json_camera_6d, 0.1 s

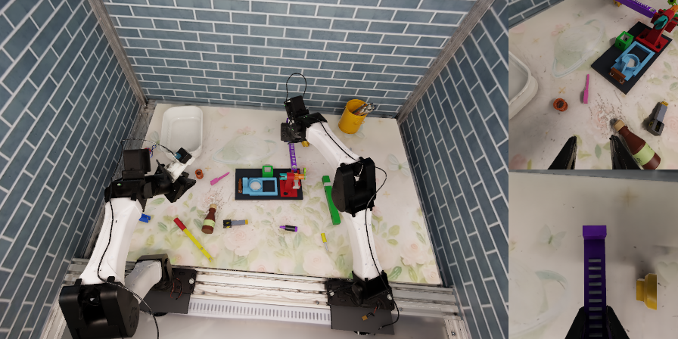R 143 -136 1044, -5 0 100, 100 0 5, 18. L -205 31 822, 51 -9 85, 70 63 -35, 33. Camera 911, 2 -51 -86
{"right": {"position": [0.143, -0.136, 1.044], "rotation": [-0.002, -1.000, -0.004, 0.999, -0.002, 0.053], "gripper": 0.018}, "left": {"position": [-0.205, 0.031, 0.822], "rotation": [0.504, -0.773, -0.384, 0.696, 0.627, -0.350], "gripper": 0.033}}

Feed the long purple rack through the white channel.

{"right": {"position": [0.142, -0.132, 1.044], "rotation": [-0.001, -1.000, 0.003, 0.999, -0.001, 0.048], "gripper": 0.004}, "left": {"position": [-0.205, 0.031, 0.822], "rotation": [0.504, -0.773, -0.384, 0.696, 0.627, -0.350], "gripper": 0.033}}
